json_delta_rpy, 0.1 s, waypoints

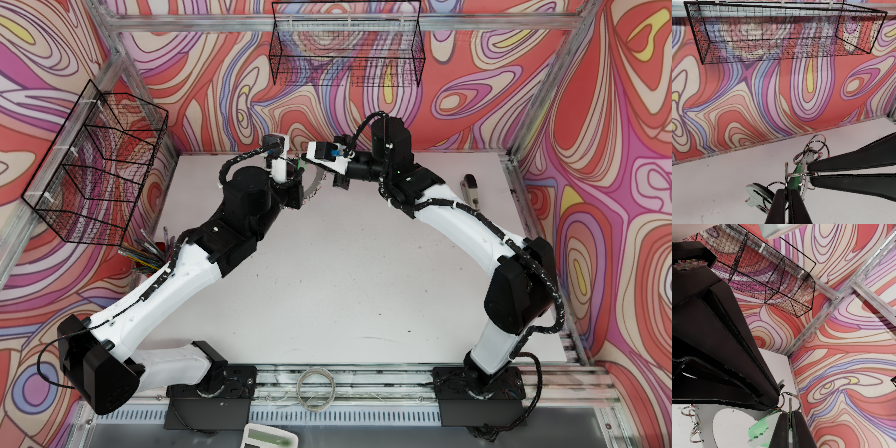R 362 72 376, 31 94 -13, 81 -19 56, 2. L 350 104 367, 94 -30 -18, -31 -95 0, 1. Camera -184 -1 937, 56 2 -83, 1 -100 -2

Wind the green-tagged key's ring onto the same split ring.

{"right": {"position": {"x": -7.8, "y": -0.2, "z": 2.2}, "rotation": {"roll": -1.5, "pitch": -4.4, "yaw": 0.6}, "grip": 0.00}, "left": {"position": {"x": -0.4, "y": -0.7, "z": -2.9}, "rotation": {"roll": 0.3, "pitch": 0.5, "yaw": -0.3}, "grip": 0.00}}
